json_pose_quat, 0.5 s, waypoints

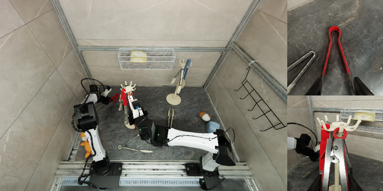R 254 129 346, 92 39 -9, 39 -92 2, 40. L 522 379 66, 54 -33 -78, -50 -87 2, 49. Camera -114 72 885, 64 0 -77, 1 -100 1
{"right": {"position": [0.254, 0.129, 0.346], "rotation": [0.128, -0.723, -0.155, -0.661], "gripper": 0.040}, "left": {"position": [0.522, 0.379, 0.066], "rotation": [0.096, 0.911, -0.239, 0.321], "gripper": 0.049}}

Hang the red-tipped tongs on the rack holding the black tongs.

{"right": {"position": [0.260, 0.131, 0.344], "rotation": [0.136, -0.684, -0.140, -0.703], "gripper": 0.000}, "left": {"position": [0.522, 0.379, 0.067], "gripper": 0.050}}
